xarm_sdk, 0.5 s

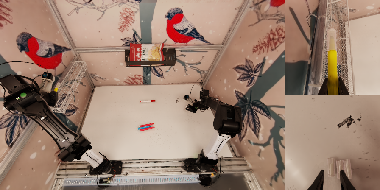R 420 -322 45, 37 35 -86, 74 -67 5, 28. L 274 534 417, 67 26 -69, 3 -94 -33, 14. Camera -116 63 881, 64 0 -77, -2 -100 -1
right.set_servo_cartesian([420.3, -322.1, 44.8, 176.6, -30.8, 49.9])
right.set_gripper_position(259)
left.set_servo_cartesian([274.3, 533.9, 417.1, -154.8, -40.2, -14.9])
left.set_gripper_position(131)

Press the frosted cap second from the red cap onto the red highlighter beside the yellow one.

right.set_gripper_position(261)
left.set_servo_cartesian([283.5, 538.7, 369.6, -169.5, -36.2, -6.5])
left.set_gripper_position(0)
